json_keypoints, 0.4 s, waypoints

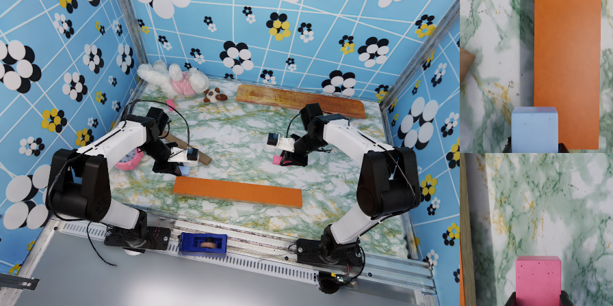R 283 -158 95, 4 42 -91, 99 -11 -1, 29. L 215 201 93, -2 -41 -91, -100 2 2, 28. Camera -193 13 851, 54 2 -84, 8 -100 2
{"right": {"points": [278.7, -208.2, 204.3, 259.3, -155.2, 95.7, 307.6, -160.5, 95.3]}, "left": {"points": [217.5, 250.5, 202.0, 190.7, 201.5, 93.0, 238.8, 200.5, 92.3]}}

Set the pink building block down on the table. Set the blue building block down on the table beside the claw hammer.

{"right": {"points": [318.9, -211.2, 169.2, 312.6, -157.6, 60.3, 349.7, -165.8, 60.8]}, "left": {"points": [227.0, 292.2, 209.2, 217.2, 239.5, 100.3, 253.8, 245.6, 100.4]}}
